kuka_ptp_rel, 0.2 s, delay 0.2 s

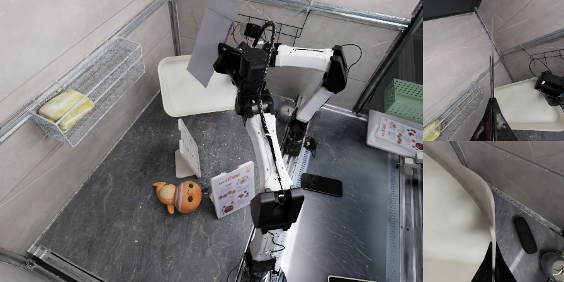R joints 2 76 67 -51 30 47, 320 -378 223, 45 -48 -75, -78 -62 -7, 2. L joints -57 99 112 -10 -15 30, 312 -110 527, 74 -67 6, -57 -66 -49, 2. Camera 75 510 955, 24 -55 -80, -92 -40 0

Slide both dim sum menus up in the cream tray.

R: PTP_REL {A1 -3.36, A2 2.89, A3 -1.39, A4 -0.06, A5 -6.56, A6 0.70}
R: GRIP(0.0)
L: PTP_REL {A1 -0.46, A2 0.43, A3 0.92, A4 2.99, A5 -3.92, A6 -5.26}
L: GRIP(0.0)
